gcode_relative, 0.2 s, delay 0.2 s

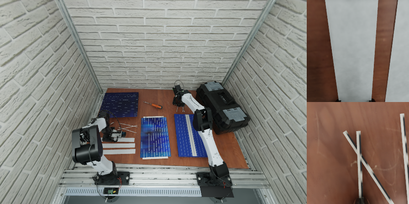R 572 -162 14, 38 -12 -92, -30 -95 0, 3. L 243 365 14, -1 1 -100, -100 0 1, 28. Camera -122 63 878, 64 0 -77, 1 -100 0

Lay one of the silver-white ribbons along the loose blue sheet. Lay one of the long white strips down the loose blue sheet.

T1 G91 G1 X-4.2 Y-0.2 Z9.1 A0.0 B0.0 C0.0 S0.0
T2 G91 G1 X0.7 Y0.1 Z15.8 A0.1 B-0.2 C0.0 S24.7
